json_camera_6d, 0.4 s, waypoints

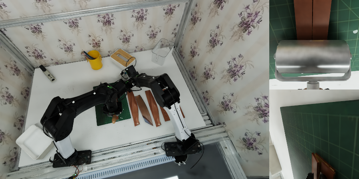R -128 6 991, -80 37 47, 59 35 73, 6. L -119 153 860, 3 61 79, 99 -11 4, 22. Camera 877, -1 -51 -86
{"right": {"position": [-0.128, 0.006, 0.991], "rotation": [-0.102, -0.860, 0.499, 0.588, 0.353, 0.728], "gripper": 0.006}, "left": {"position": [-0.119, 0.153, 0.860], "rotation": [-0.110, -0.787, 0.608, 0.993, -0.108, 0.040], "gripper": 0.022}}

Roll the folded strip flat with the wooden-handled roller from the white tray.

{"right": {"position": [-0.124, 0.007, 0.991], "rotation": [-0.084, -0.855, 0.512, 0.612, 0.361, 0.703], "gripper": 0.006}, "left": {"position": [-0.124, 0.131, 0.893], "rotation": [-0.095, -0.795, 0.599, 0.995, -0.082, 0.049], "gripper": 0.000}}
